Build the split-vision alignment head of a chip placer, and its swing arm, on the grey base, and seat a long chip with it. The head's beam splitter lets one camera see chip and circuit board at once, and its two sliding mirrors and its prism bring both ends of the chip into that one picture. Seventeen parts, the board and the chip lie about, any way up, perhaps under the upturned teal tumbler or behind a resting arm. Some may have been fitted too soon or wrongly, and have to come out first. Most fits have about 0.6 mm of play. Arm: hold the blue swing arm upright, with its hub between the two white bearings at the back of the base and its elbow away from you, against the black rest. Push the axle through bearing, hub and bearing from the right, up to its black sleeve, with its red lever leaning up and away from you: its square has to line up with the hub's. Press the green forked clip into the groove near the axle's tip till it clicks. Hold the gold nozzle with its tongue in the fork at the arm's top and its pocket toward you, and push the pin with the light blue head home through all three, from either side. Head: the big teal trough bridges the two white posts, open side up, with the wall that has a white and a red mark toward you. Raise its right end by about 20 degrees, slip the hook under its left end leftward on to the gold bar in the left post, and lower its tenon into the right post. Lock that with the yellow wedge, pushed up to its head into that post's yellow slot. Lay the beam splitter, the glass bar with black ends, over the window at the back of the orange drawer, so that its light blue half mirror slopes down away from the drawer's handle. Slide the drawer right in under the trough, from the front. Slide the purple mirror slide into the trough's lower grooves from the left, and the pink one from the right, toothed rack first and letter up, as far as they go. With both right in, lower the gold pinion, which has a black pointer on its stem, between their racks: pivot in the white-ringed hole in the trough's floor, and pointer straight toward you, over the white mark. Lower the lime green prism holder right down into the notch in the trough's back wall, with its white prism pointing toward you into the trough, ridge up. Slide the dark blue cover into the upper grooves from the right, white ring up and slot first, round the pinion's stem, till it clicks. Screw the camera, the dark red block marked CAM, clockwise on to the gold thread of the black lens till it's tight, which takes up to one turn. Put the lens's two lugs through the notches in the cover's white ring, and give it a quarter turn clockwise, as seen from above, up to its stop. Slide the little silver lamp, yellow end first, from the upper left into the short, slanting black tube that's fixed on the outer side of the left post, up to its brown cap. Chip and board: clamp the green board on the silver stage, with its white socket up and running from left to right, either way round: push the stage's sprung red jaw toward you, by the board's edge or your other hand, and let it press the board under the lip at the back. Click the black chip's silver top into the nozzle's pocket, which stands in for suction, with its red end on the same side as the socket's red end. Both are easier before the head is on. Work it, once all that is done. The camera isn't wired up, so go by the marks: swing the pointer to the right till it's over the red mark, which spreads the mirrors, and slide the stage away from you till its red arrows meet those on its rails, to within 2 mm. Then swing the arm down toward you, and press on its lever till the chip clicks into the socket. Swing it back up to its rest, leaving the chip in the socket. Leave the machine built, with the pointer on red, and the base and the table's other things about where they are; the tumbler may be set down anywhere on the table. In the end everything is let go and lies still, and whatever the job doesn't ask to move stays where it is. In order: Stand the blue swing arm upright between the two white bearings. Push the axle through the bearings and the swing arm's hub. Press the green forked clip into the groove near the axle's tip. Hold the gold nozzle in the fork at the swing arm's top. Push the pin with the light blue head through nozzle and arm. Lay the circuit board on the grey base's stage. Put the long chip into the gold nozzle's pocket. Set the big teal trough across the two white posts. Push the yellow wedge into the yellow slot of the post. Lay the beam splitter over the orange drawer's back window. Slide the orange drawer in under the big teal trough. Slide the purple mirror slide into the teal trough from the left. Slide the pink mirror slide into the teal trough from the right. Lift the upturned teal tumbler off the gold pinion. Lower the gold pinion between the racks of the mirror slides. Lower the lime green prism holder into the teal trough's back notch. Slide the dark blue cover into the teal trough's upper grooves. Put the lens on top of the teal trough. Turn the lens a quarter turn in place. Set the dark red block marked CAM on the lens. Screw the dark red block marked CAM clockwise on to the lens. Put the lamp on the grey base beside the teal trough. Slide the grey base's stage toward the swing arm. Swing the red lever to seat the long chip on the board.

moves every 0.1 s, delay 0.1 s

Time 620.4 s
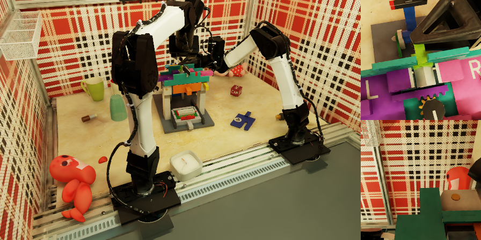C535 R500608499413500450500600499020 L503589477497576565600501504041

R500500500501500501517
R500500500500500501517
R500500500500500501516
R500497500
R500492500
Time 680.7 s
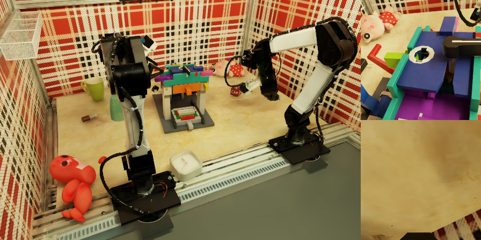C535 R601637487539590519514474596033 L481598475580529552549517414050

R472473508514509514490 L492495502491502484500
R470469508515511517490 L495496499493502488500
R469467506515511518490 L500495496496502492500
R473470505513510516490 L501494497498502495500
R470466504514510519490 L500495498498501496500
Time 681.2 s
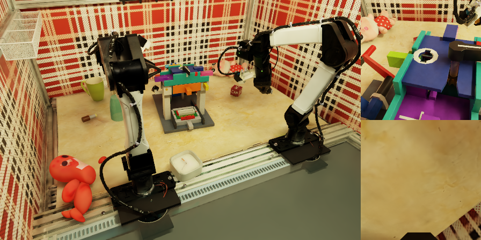C535 R590627490528591530527462589033 L479598476584524549549504413050

R470464502514511521490 L500496498498501496500
R473468502512509519490 L500497499498500497500
R471464501512510521490
R470461499511511522490
R473466499510509520490
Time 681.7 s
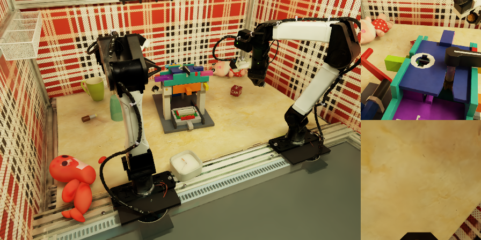C535 R582619490518591538539458582033 L479597476585522548549501413050

R472462498510510523490
R473460495510511525490
R475464496509509522490
R474460494508509525490
R474458492507510526490
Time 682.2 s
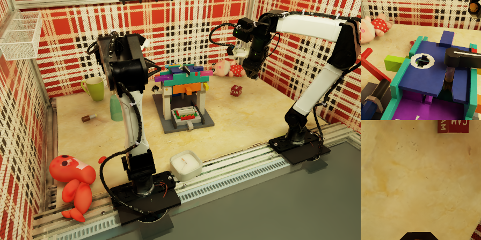C535 R574609488505589545553460575033 L479597476585522548549500413050

R477463493506509523490
R474459494507510525490
R472458495507511526490
R474462497507509523490
R469465505509511521490
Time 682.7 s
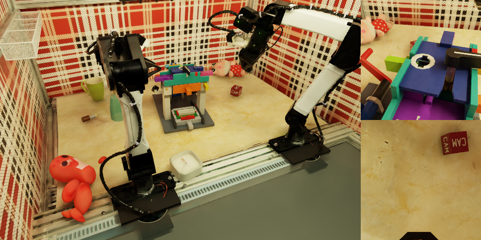C535 R566599485491586549566468568033 L479597476585522548549501413050

R464469513510513518490
R458469518512514518490
R453468519514515520490
R452466519516516522490
R453464517516516522490
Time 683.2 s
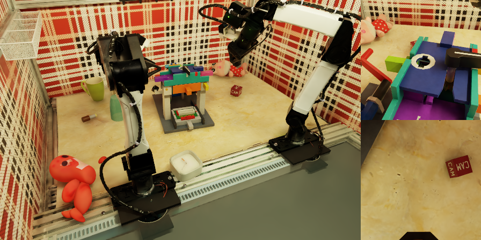C535 R552593487487581558577471557033 L479597476585522548549501413050

R452464516516516524490
R451464514516516525490
R455465512515515524490
R453465509514515526490
R453465507514515527490
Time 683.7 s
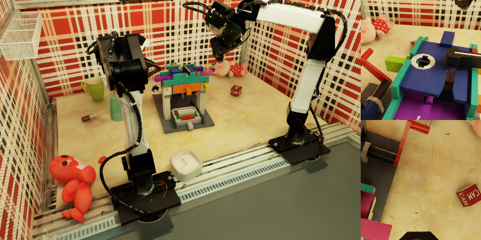C535 R537589490485571568586475545033 L479597476585522548549501413050

R458467505513513526490
R456470502513513526490
R456472501512512526490
R455473499512512526490
R460479500510510522490
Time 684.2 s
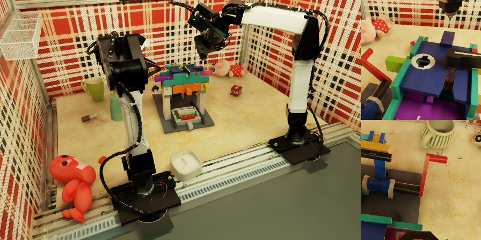C535 R520586490481560578593486533033 L479597476585522548549501413050

R467482502508508519490
R474483503506506516490
R478483503505505515490
R480482502505504514490
R484481501505504513490
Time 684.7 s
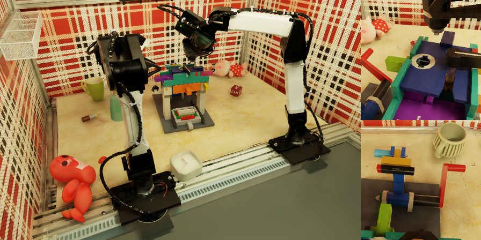C535 R512588490482556580595490529033 L479597476585522548549501413050

R485482501505503513490
R485483500505503512490
R484484500504503512490
R483486500504503511490
R484486500504503511490
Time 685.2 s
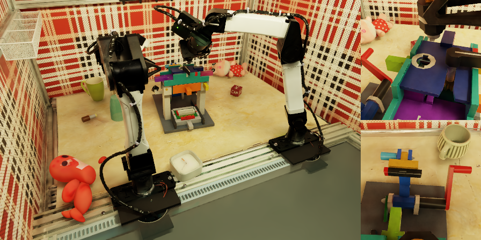C535 R509589490481556581596491528033 L479597476585522548549501413050

R488483500504503511490
R490481500504503512490
R491479501504503512490
R492480501504503511490
R492480501504502511490
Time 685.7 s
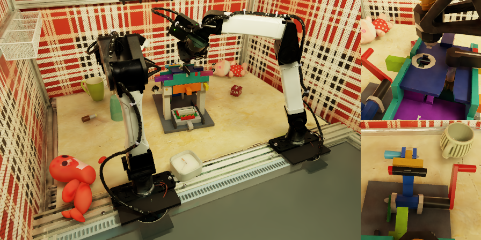C535 R507590490481556581596492528033 L479597476585522548549501413050

R492481501504502511490
R493484501504502510490
R496486500503502507490
R498490500502501505490
R500493501
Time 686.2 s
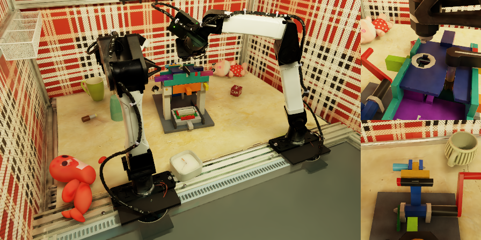C535 R505586490478551583597498526033 L479597476585522548549501413050

R501498501
R502500500
R503500500
R503501500
R503501500
R503501500
R503500500
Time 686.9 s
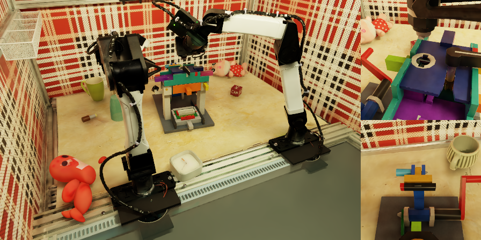C535 R505586490478550584597500526033 L479597476585522548549501413050

R502499500
R502498500
hold
hold
hold
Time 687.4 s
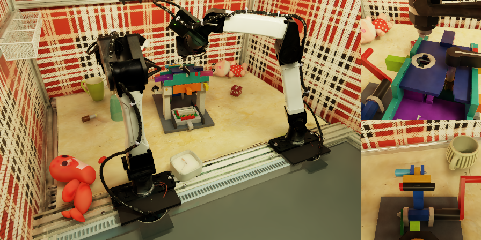C535 R505585490478550584597501526033 L479597476585522548549501413050

R500502500
R500502499
R498506499
R496511499
R494514499
R492512498
R492509498
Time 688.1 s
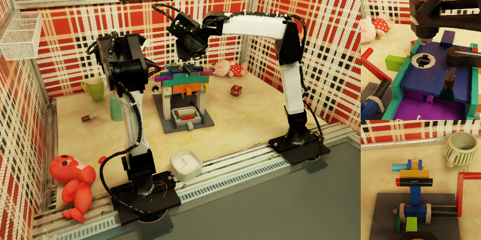C535 R505589490479551584597498526033 L479597476585522548549501413050

R492508498
R493510498
R494509498
R494506498
R494503498500500503490
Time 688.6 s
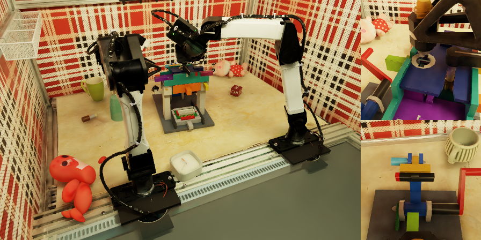C535 R505593490480551584597497525033 L479597476585522548549501413050

R494502498500500504490
R495502498500500503490
R496501498
R496498498500500503490
R496498498500500503490
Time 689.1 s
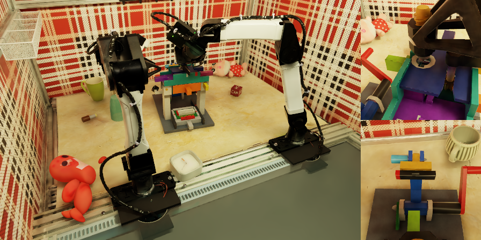C535 R505594490480551584597497525033 L479597476585522548549501413050

R496498498500500503490
R496498498
R497498498
R497499498
R498499499
hold
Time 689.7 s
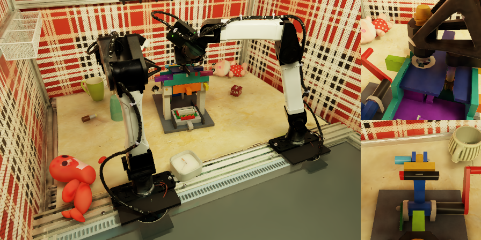C535 R504594490478550584597499526033 L479597476585522548549501413050

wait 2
R500500500
R500501500502500500490
hold
R500502500
R502501500
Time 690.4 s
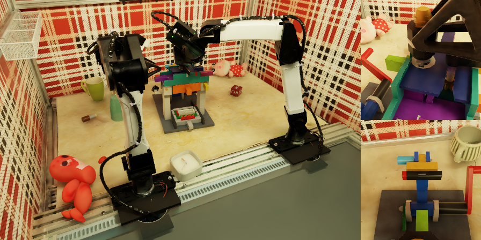C535 R503594489477550584597501526033 L479597476585522548549501413050

R503501501
R503502501
R503502501
R503501501
R504502501
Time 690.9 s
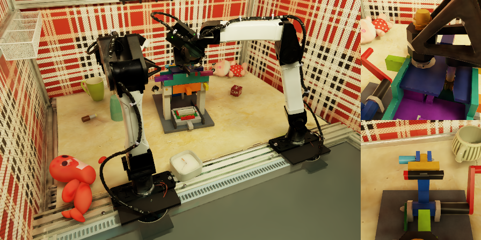C535 R503594489477550584597501526033 L479597476585522548549501413050

R504502501
R504502501
R504503501
R504504501
R504504500
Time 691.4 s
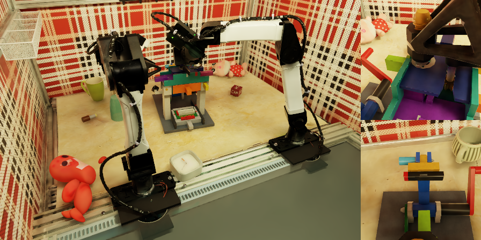C535 R503594489477549584597502525033 L479597476585522548549501413050

R503505500
R502506500
R502507500
R502508500
R502509500499499497490
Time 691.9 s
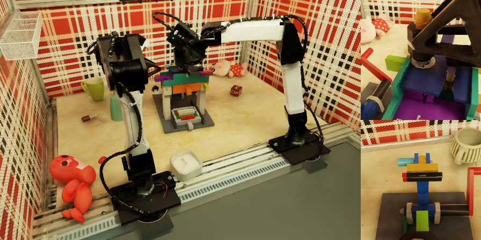C535 R503594489477548585597502525033 L479597476585522548549501413050

R502510500499499497490
R501511500499499496490
R501510500499499496490
R501510500499499495490
R501511500499499495490
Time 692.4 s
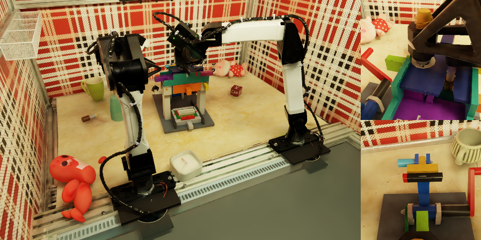C535 R503594489477547585597503525033 L479597476585522548549501413050

R501510500499499495490
R501510500499499495490
R501510500499499496490
R501510500499500496490
R501510500499500496490
R501510499498499496490
R501509499498499496490
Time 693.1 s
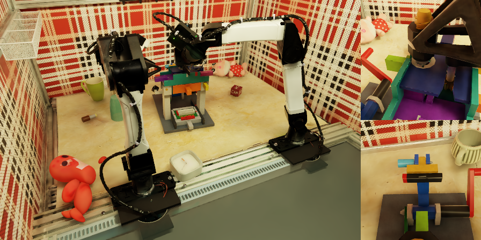C535 R503594489477547585597503525033 L479597476585522548549501413050

R500509499498499497490
R500509499499499497490
R500509498499499497490
R500508498499499497490
R500508499498499497490
R500508499498499497490
R500508499498499497490
R500507499499499497490
R500507499499499497490
R500507499499499497490
R500507499499499497490
R500507499499499497490
R500507499499499497490
R500507499499499497490
R500507499499499497490
R500507499499499497490
R501504499499499497490
R501501499499499497490
R501499499499499497490
R502497499499499497490
R500494499
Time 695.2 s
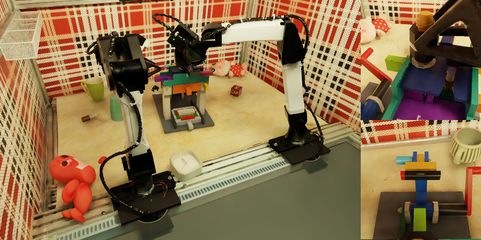C535 R504596489478548585597500525033 L479597476585522548549501413050

R500488500
R500488500
R500489500
R500489500
R500490500
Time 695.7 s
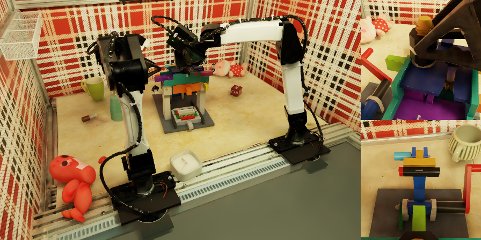C535 R504597489478549584597499526033 L479597476585522548549501413050

R500491500
R500492500
R500492500
R500493501
R500493501
R500493501
R500494500
R500494500
R500494501
R500494501
R500494501
R500494500
R500494500
R500494501
R500494501
R500495500
R500495500
R500495500
R500495500
R500495500
R500495500
R500495501
R500495501
R500495500
R500498501
R499500501
R499500501501501501528
R499500501501501501528
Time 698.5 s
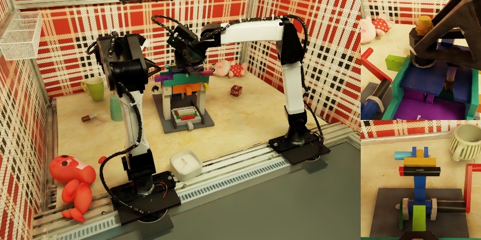C535 R504597489478550584597499526034 L479597476585522548549501413050

R499500501501501501525
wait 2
R499498501
R500495495
R502492490500501501500
R504488483
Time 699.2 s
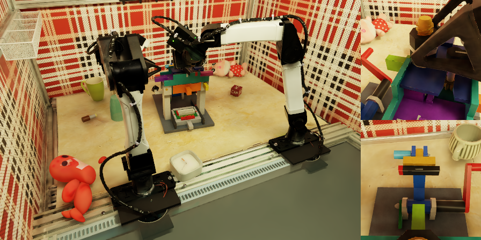C535 R504597489478550584596498526059 L479597476585522548549501413050

R506484481499501502500
R510478481497494501500
R514476482496487500500
R516479490496480500500
R512487496497475500500
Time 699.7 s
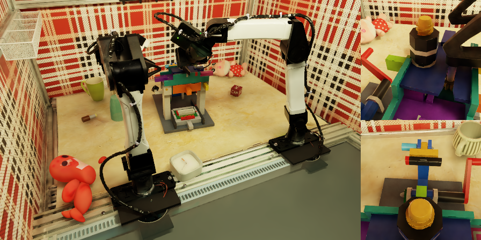C535 R507591481473551581594499533059 L479597476585522548549501413050

R503496500498472500500
R494500503499470500500
R489499503500468501500
R487496501500466503500
R487493501501465504500
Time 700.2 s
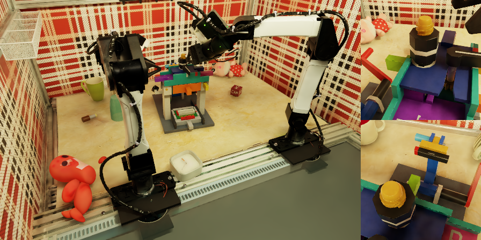C535 R515591483450555567579497561059 L479597476585522548549501413050

R487491500501465504500
R487492499501464504500
R487493498501463504500
R487494497501463504500
R487493496501462504500
